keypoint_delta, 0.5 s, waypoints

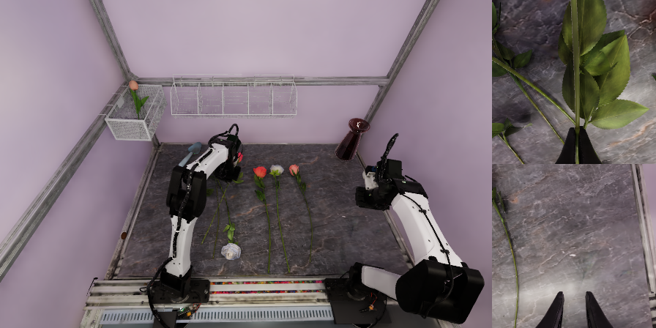R 442 692 420, 8 91 40, 99 -1 -17, 24. L -71 780 575, 2 99 10, 96 1 -27, 3. Camera 866, 1 75 66, 100 -1 0

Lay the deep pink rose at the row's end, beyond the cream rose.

R500500500495500500504500499 L499472495499499511508499509
